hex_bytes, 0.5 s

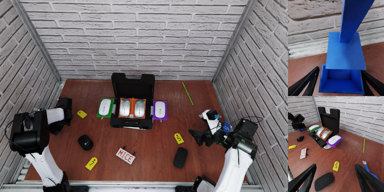R 252 638 355, -56 41 72, 79 1 61, 92. L -517 848 469, -70 70 12, 19 2 98, 91. Camera 881, 1 77 63, 100 -2 0

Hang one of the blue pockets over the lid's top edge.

8008008008008008000157F47F77FA8027FD80851F
